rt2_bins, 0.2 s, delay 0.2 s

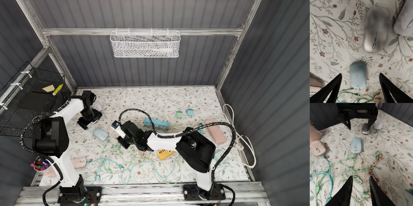R 268 125 106, 41 67 -62, 85 -53 0, 38. L 375 317 75, 8 11 -99, 79 -61 -1, 84. Camera -124 -63 885, 63 -1 -78, -2 -100 0

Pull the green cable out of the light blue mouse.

0 124 128 128 129 128 129 155 125 125 130 125 130 128 31
